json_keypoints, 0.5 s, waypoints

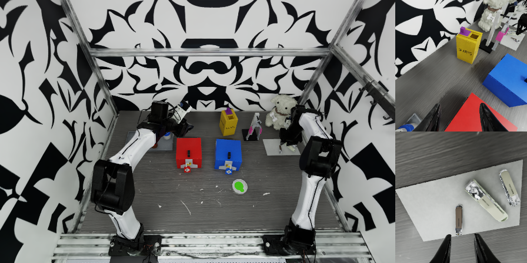R 467 -410 58, 8 -2 -100, -20 -98 0, 26. L 460 107 221, 55 -65 -53, -76 -65 0, 46. Camera -128 72 892, 63 -1 -78, -1 -100 1
{"right": {"points": [457.5, -408.0, 177.5, 471.6, -387.4, 57.8, 462.3, -432.9, 57.9]}, "left": {"points": [394.5, 184.3, 284.8, 435.1, 85.3, 221.3, 485.4, 128.0, 221.1]}}

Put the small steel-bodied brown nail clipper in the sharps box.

{"right": {"points": [465.1, -404.0, 147.4, 479.5, -384.1, 27.8, 470.4, -428.4, 27.9]}, "left": {"points": [394.2, 184.4, 283.9, 434.4, 85.3, 220.3, 484.8, 127.8, 220.2]}}
